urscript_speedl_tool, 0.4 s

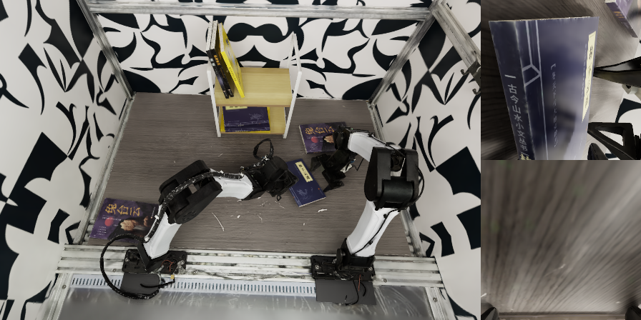R 322 890 433, -28 95 -12, 39 0 -92, 90. L 208 865 411, 72 61 32, 57 -79 23, 37. Camera 904, 1 86 50, 100 -2 0

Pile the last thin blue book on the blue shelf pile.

speedl(in_tool([0.010, -0.003, -0.025, 0.02, 0.02, -0.01]), a=5) # right
rq_move(1) # right
speedl(in_tool([0.002, -0.023, 0.006, -0.06, 0.01, 0.00]), a=5) # left
rq_move(255) # left
